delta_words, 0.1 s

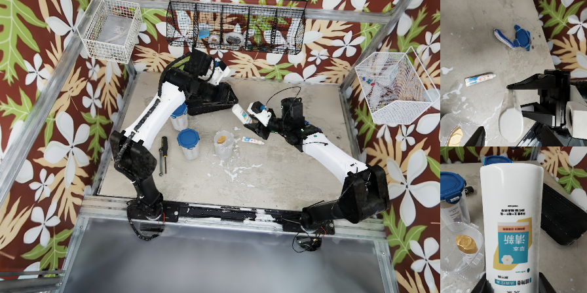R 122 736 500, -77 45 45, 44 -14 89, 41. L 48 646 525, 75 65 16, 64 -64 -42, 47. Camera 944, 1 88 47, 100 -2 0

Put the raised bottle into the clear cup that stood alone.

R away 1 tipaway 0 close 4 L right 17 down 19 near 4 tipaway 1 ccw 1 open 1
